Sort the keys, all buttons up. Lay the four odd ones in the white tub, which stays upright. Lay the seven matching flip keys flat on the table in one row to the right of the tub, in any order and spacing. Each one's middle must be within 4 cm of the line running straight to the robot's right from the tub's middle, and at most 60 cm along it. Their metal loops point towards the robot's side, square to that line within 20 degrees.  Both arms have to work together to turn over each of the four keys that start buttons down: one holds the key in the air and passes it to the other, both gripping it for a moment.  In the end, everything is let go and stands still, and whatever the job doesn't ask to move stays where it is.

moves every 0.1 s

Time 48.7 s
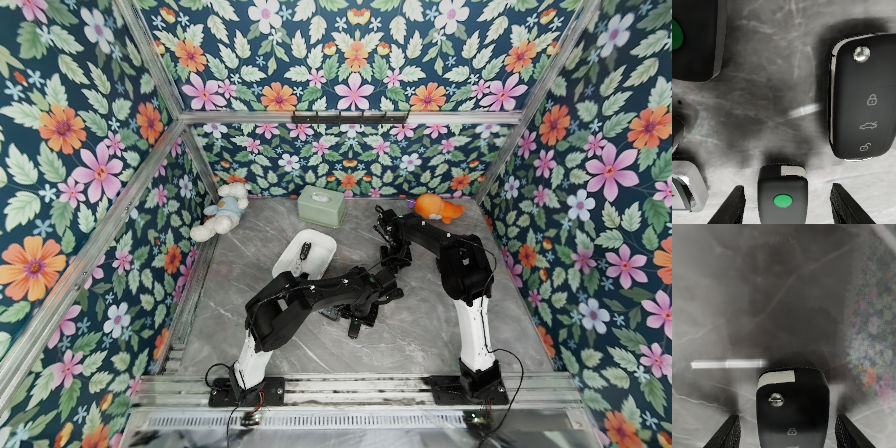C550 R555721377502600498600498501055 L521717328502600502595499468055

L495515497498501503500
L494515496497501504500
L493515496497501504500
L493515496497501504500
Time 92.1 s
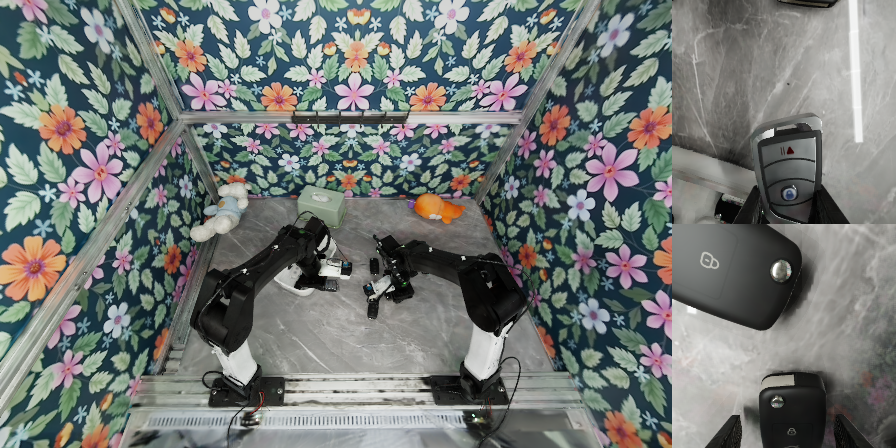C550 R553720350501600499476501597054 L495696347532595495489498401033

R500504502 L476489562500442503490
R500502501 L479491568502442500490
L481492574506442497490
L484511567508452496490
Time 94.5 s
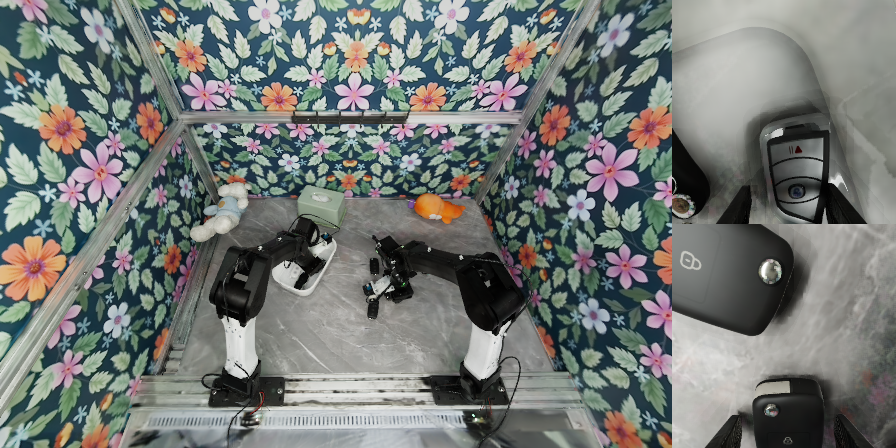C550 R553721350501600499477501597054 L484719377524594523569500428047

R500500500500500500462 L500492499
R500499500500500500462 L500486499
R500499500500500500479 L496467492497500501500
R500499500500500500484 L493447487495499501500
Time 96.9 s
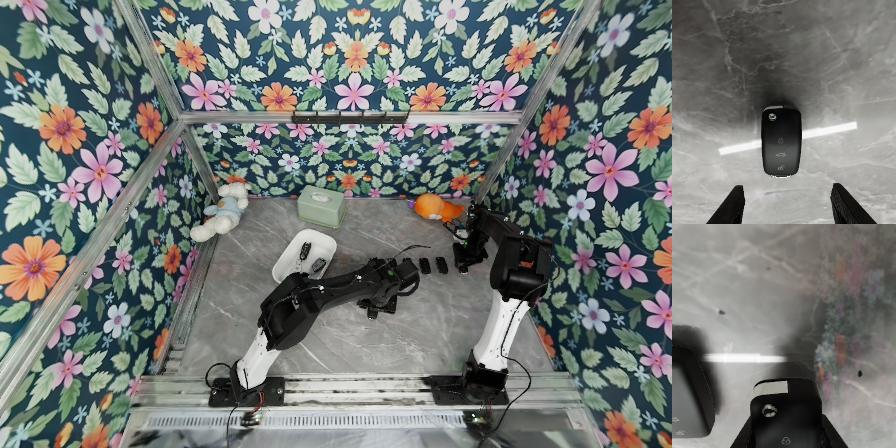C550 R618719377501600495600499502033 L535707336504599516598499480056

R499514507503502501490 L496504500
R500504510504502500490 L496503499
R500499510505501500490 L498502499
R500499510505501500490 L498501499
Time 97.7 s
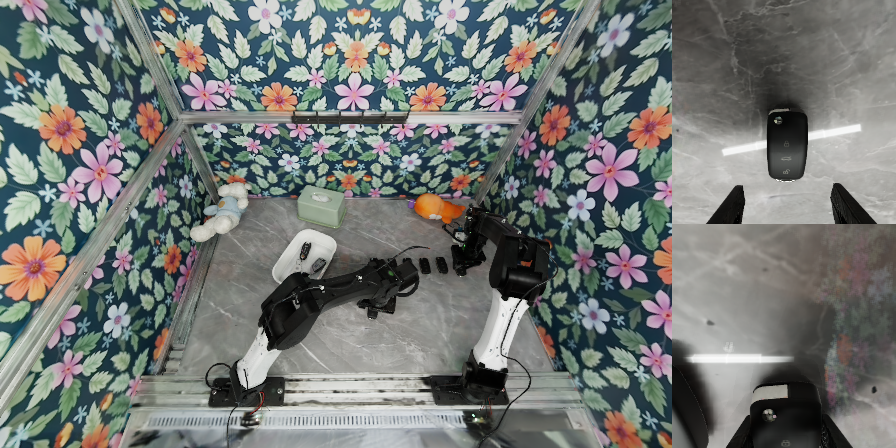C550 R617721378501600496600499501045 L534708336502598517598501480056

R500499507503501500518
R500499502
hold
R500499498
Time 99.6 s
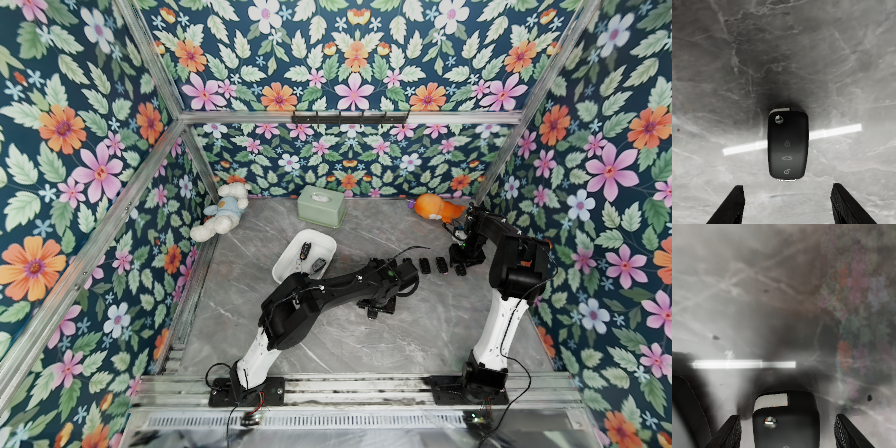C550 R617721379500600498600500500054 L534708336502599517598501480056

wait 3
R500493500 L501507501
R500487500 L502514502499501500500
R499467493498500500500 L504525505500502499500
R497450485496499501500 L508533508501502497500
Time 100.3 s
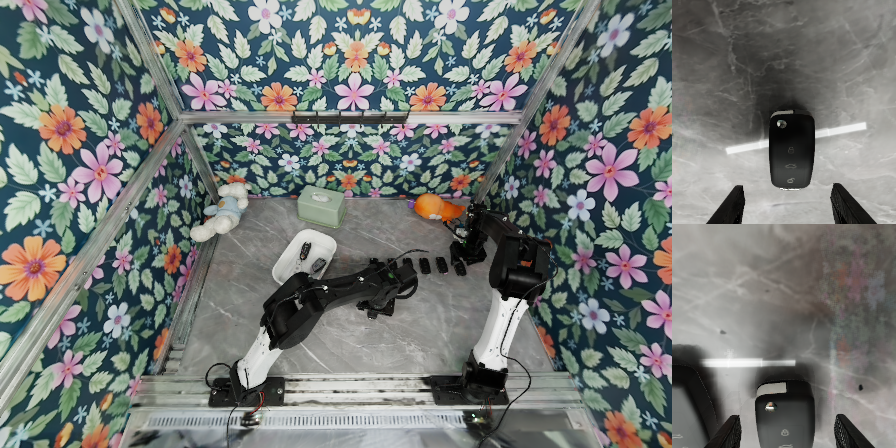C550 R617717379500600497600500500054 L533713336500599516598503479056

R494436472497499501500 L507530508501501497500
R492425461 L506523508500500498500
R490426453501500500500 L507510508501500497500
R490434451 L507503506501500497500
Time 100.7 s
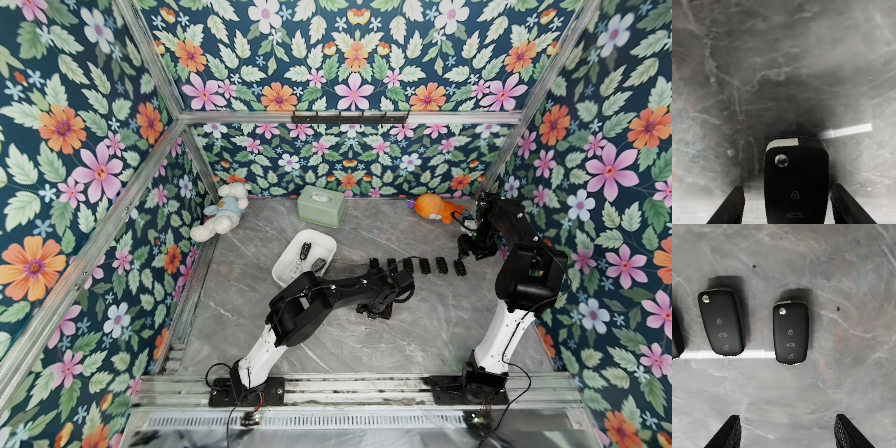C550 R616699373500600498600500500054 L533720336500599516597504478056

R492456459500500500500 L506500504501500497500
R494475469 L504499503
R496491479 L504499503
R498497486 L503499502
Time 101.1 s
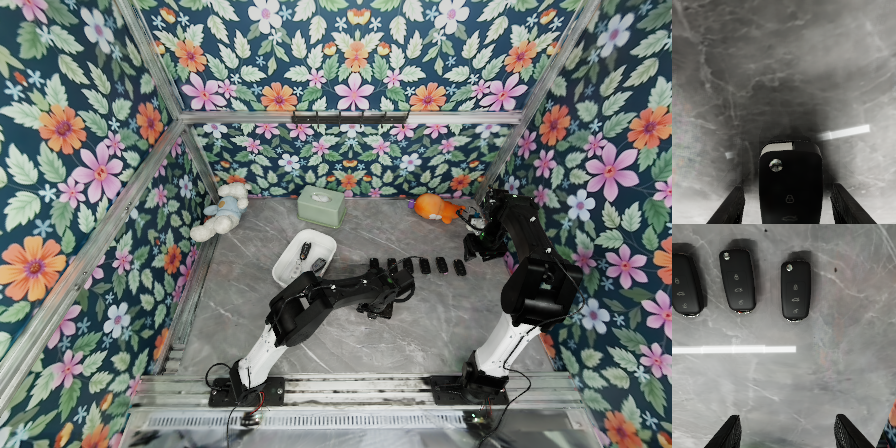C550 R614687364501600499600499500054 L534720337501599516597503478056

R499498490 L502500502
R499498492 L502500502
R499498493
R500498493
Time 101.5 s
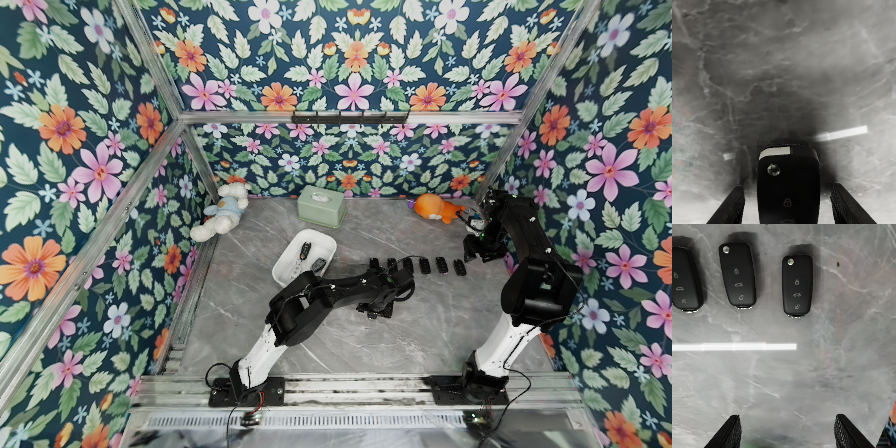C550 R614687363500600497600500500054 L534720338502599517598502478056

R500497494
R500496496
R499497499
hold
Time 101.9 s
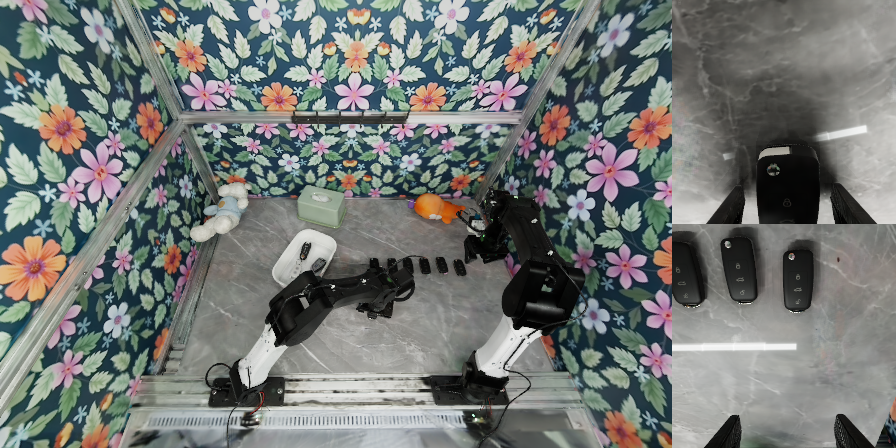C550 R614686362501600498600499500054 L534720338502599516598502478056

hold
hold
hold
L500499500500500500460
L500499500500500500460
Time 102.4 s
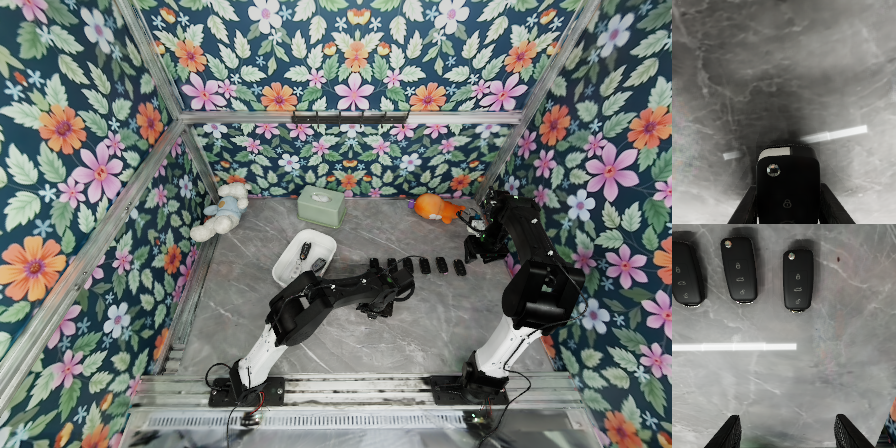C550 R613686362500600498600500500054 L534721338502599516598502478035

L500499500500500500478
L500499500500500500484
L500491500500500500484
L500484500500500500484
L497464504499499501490
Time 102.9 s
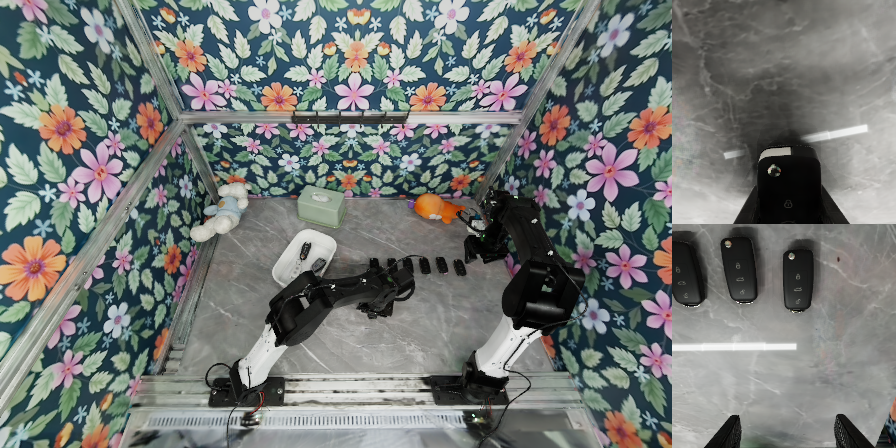C550 R613686362500600498600500500054 L534719338501599516598502478033

L492447507499499502490
L487452532500494500490
L480465554501490499490
L473481569500488500490
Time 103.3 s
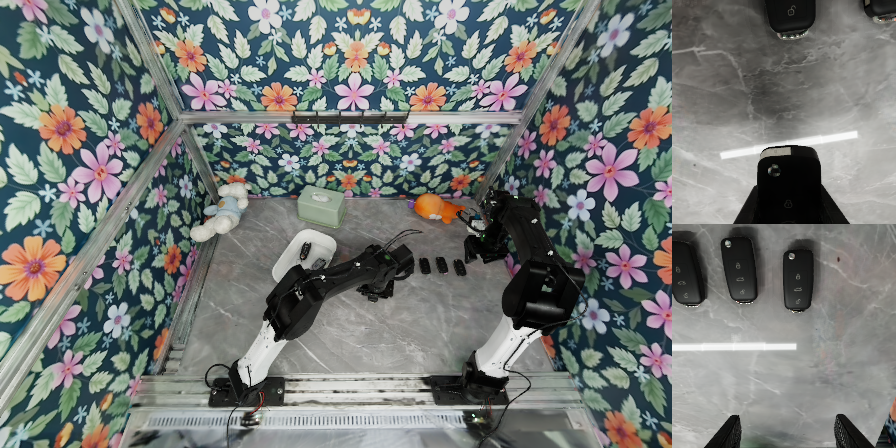C550 R613686362500600498600500500054 L532706350503598518599500486033

L472495574500488501490
L476508569499490502490
L481513565499492501490
L491524543499495500490
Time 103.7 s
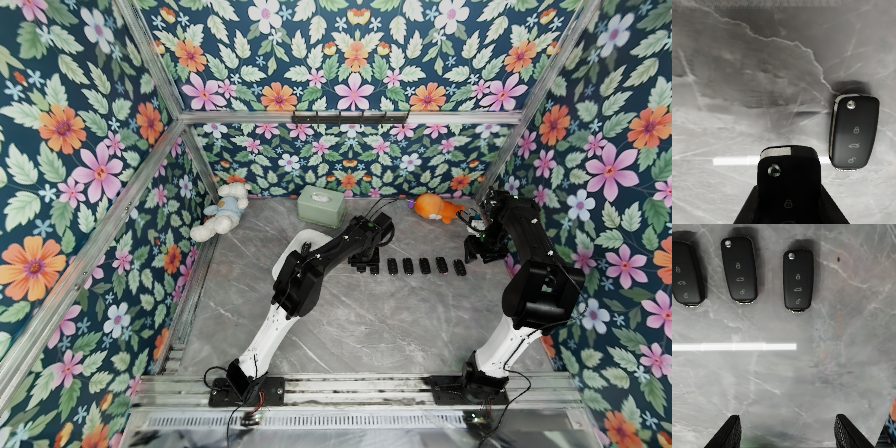C550 R613686362500600498600500500054 L525709376501598519600499500033

L498534522
L499533501497500502490
L503529494498502501490
L504517495
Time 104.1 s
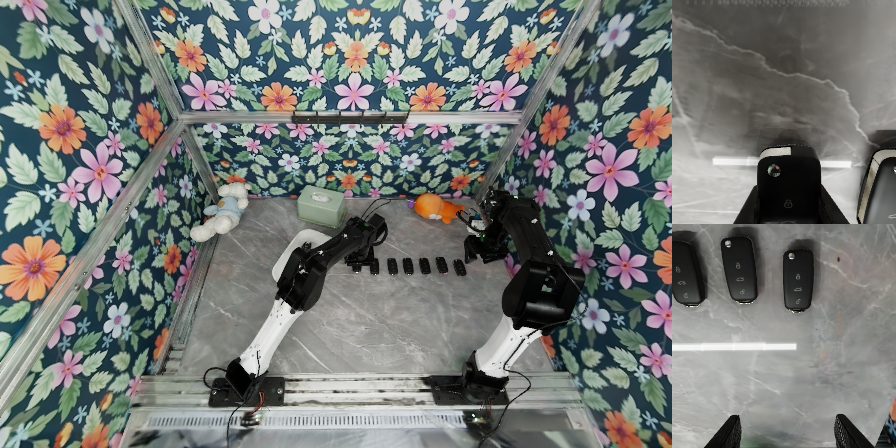C550 R613686362500600498600500500054 L522719379498599515600502502033

L505508496
L507500499
L507498499
L506498498
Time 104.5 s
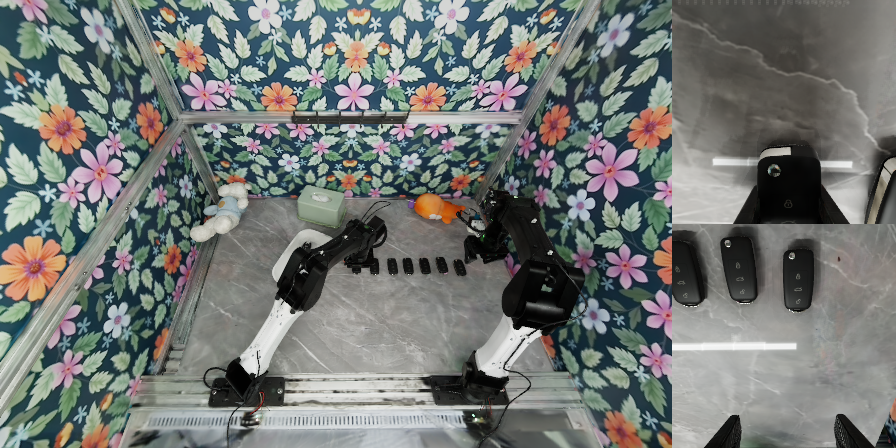C550 R613686362500600498600500500054 L522721379498599516600502502033

L505498497
L504498497
L502499498
L500498500500500500519
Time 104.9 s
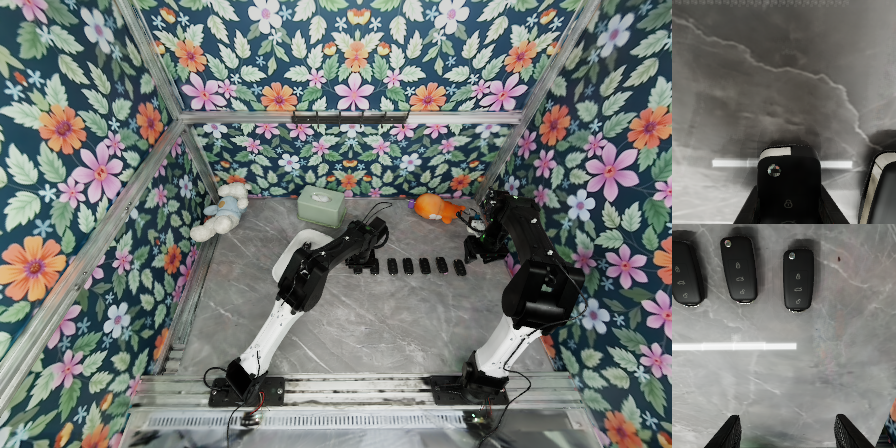C550 R613686362500600498600500500054 L523721378499599516600501501034

L500498500500500500519
L500498500500500500515
L500498500
L499498500
L500498500
hold
hold
L500498500
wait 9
L500498501
hold
hold
hold
hold
hold
L500492500
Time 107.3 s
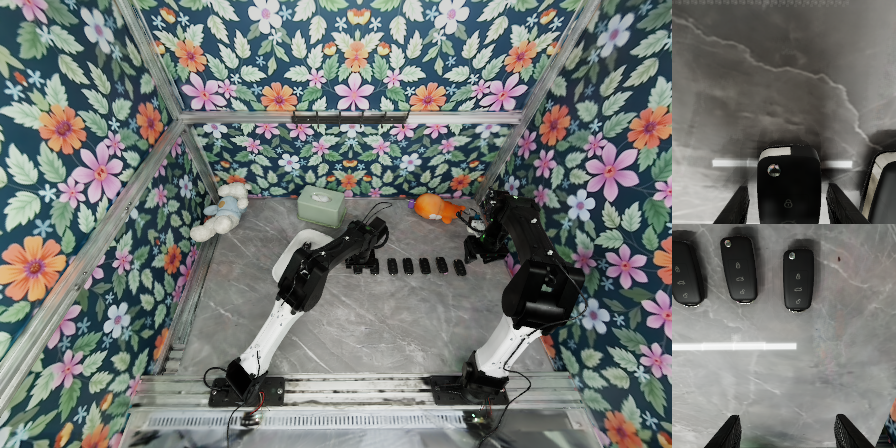C550 R613686362500600498600500500054 L523721378499599516600501501050

L500485499
L497466494499500501500
L494449489498500502500
L485436479
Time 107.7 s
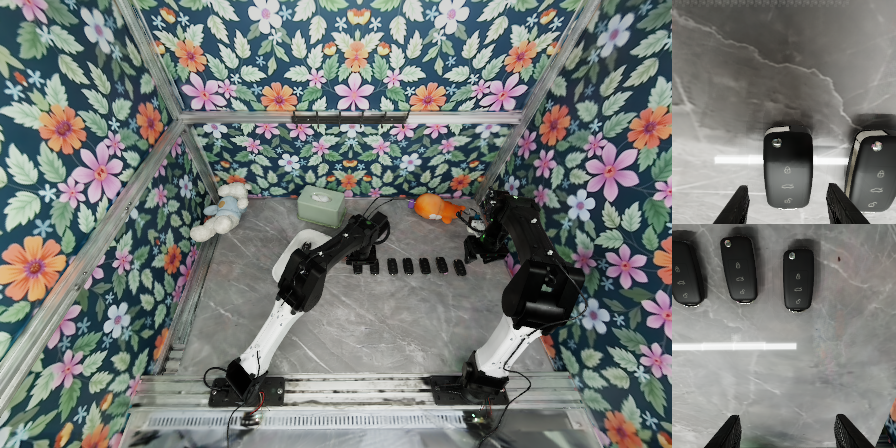C550 R613686362500600498600500500054 L523712378499599516600501501050

L477430471499500501500
L470436464
L468445464
L475468472498499502500
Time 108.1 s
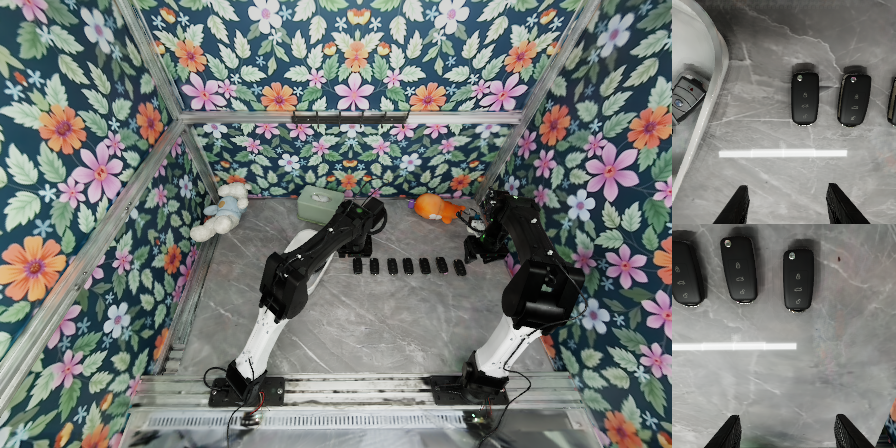C550 R613686362500600498600500500054 L517690370501598518600499500050

L482486479497499503500
L490501488497499503500
L494507493497499503500
L496508495498499502500
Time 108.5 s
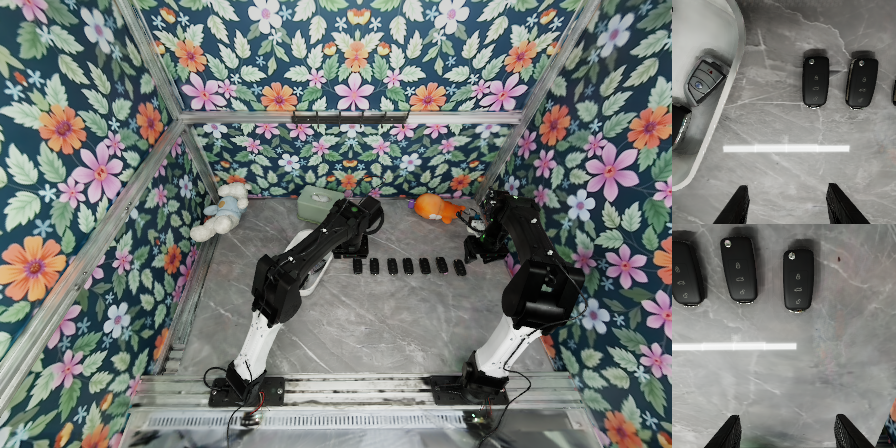C550 R613686362500600498600500500054 L513684366500598518600500500050

L497506496
L498505497
L499503499
L499502499
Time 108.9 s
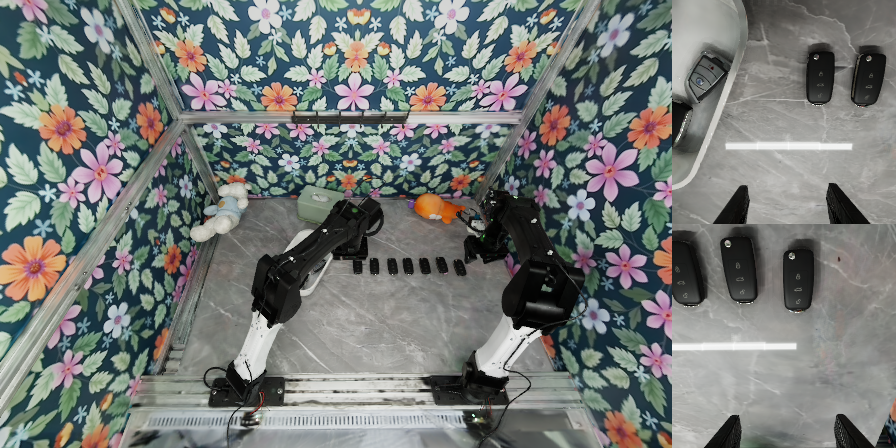C550 R613686362500600498600500500054 L513686365499599516600501500050

hold
hold
hold
hold
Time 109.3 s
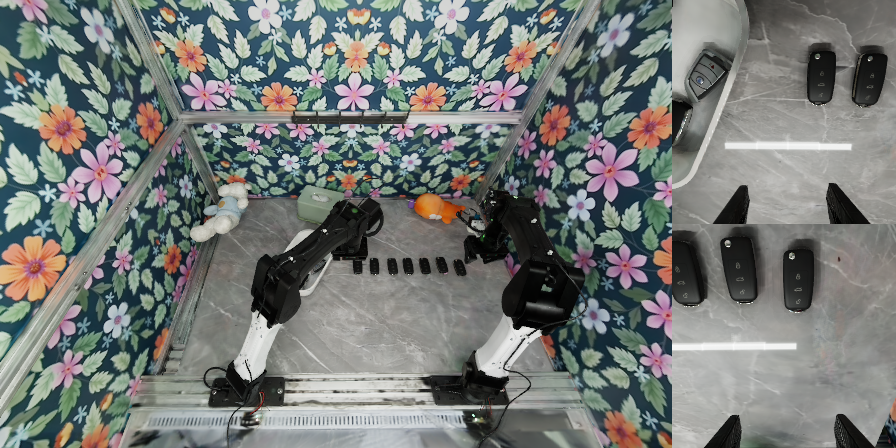C550 R613686362500600498600500500054 L513686365499599516600501501050

hold
hold
hold
hold
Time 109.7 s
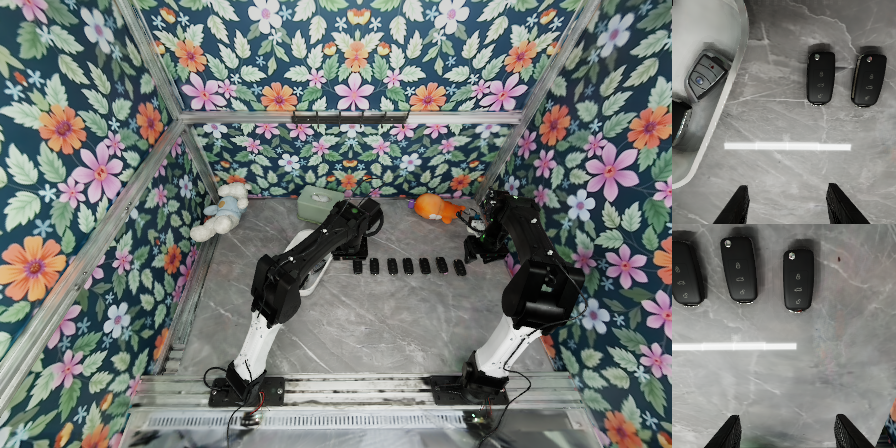C550 R613686362500600498600500500054 L513686365499599516600501501050

hold
hold
hold
hold
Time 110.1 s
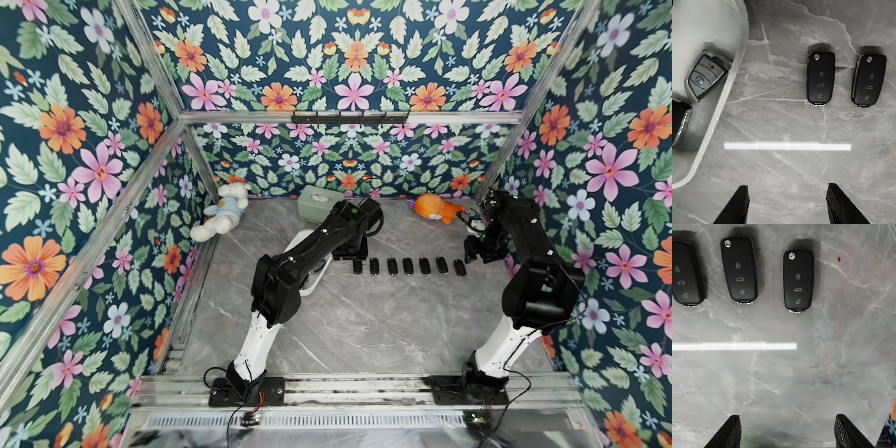C550 R613686362500600498600500500054 L513686365499599516600501501050

hold
hold
hold
hold
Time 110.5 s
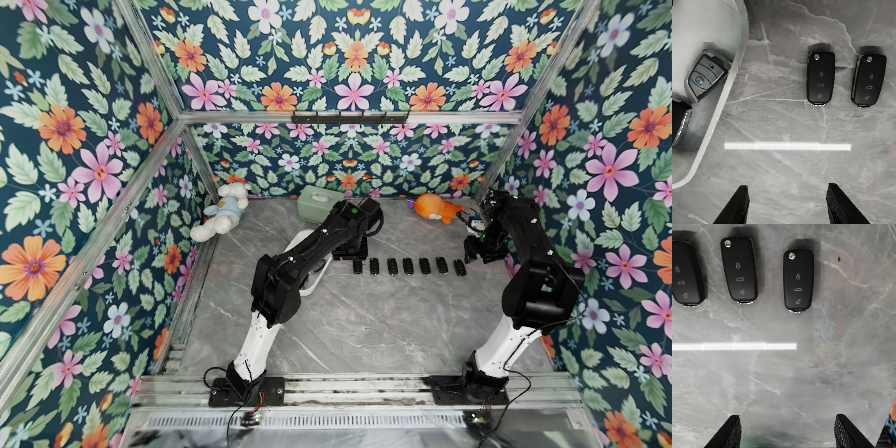C550 R613686362500600498600500500054 L513686365499599516600501501050

done
